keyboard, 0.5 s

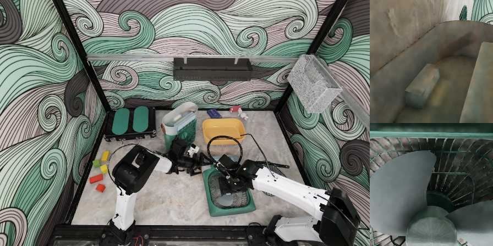R 202 798 300, -1 98 19, 99 -2 13, 61. L 115 832 417, 92 38 -2, 38 -92 4, 88. Camera 884, 1 76 65, 100 -1 0

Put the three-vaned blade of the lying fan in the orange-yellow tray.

R> f15 L> x5
